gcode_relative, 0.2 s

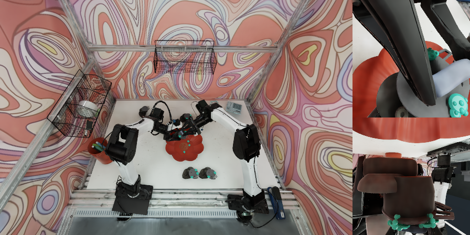R 306 64 179, -43 81 -40, -88 -47 0, 30. L 319 89 118, 2 -85 -52, -100 -6 7, 56. Camera -143 55 895, 61 7 -79, 10 -99 0

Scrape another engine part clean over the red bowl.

T1 G91 G1 X0.5 Y-5.5 Z-11.2 A-0.8 B0.8 C-0.3 S0.0
T2 G91 G1 X0.9 Y-0.2 Z-0.1 A0.1 B0.0 C0.0 S15.9
